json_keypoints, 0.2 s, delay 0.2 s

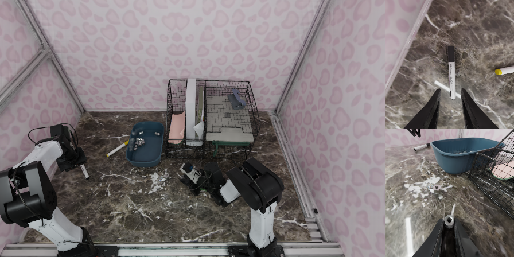R 304 -35 15, 43 78 -46, 88 -48 1, 18. L 348 440 69, 25 16 -96, 56 -83 0, 38. Camera -127 -62 879, 65 -1 -76, -1 -100 1
{"right": {"points": [253.3, -128.6, 69.2, 287.9, -25.8, 14.5, 321.0, -43.7, 14.7]}, "left": {"points": [318.1, 420.7, 183.5, 363.8, 416.1, 69.0, 331.8, 464.0, 68.8]}}

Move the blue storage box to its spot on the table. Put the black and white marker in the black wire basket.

{"right": {"points": [251.0, -131.8, 68.4, 274.3, -24.8, 11.5, 325.2, -51.6, 11.0]}, "left": {"points": [318.1, 420.7, 183.5, 363.5, 416.6, 69.0, 332.1, 463.6, 68.8]}}
